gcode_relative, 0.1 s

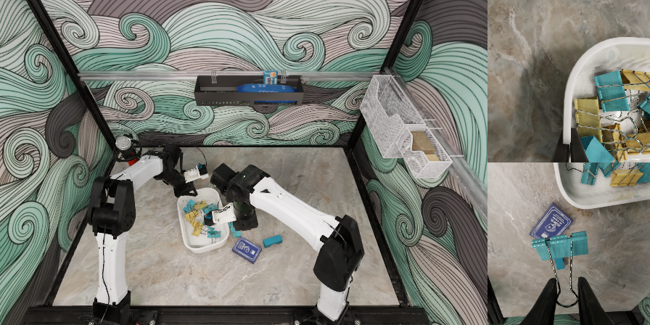R 242 -54 184, 12 3 -99, 98 18 12, 19. L 439 142 55, 4 -48 -88, -94 -33 14, 3. Camera -134 -60 893, 66 0 -75, 0 -100 0

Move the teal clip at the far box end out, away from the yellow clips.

T1 G91 G1 X-1.9 Y-14.2 Z-1.6 A-0.4 B0.4 C-1.5 S0.0
T2 G91 G1 X0.0 Y0.0 Z0.0 A0.0 B0.0 C0.0 S0.0
